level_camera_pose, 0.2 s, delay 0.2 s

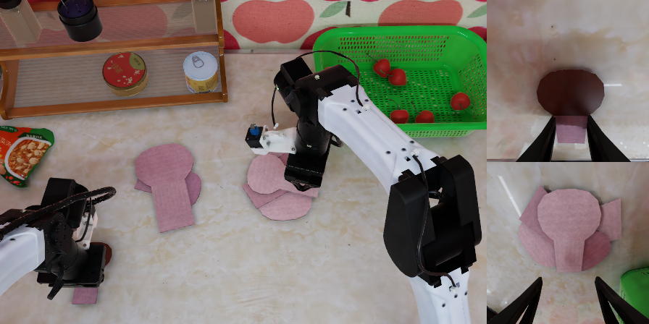R 117 779 406, 1 100 -1, 26 1 97, 75. L -286 831 215, 0 100 1, 100 0 0, 41. Camera 848, 0 88 48, 100 0 0
R529695352501600499526501597075 L429708304500600501600500500041

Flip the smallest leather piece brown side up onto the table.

R529695352501600498526501597076 L428708303500600500600500500030
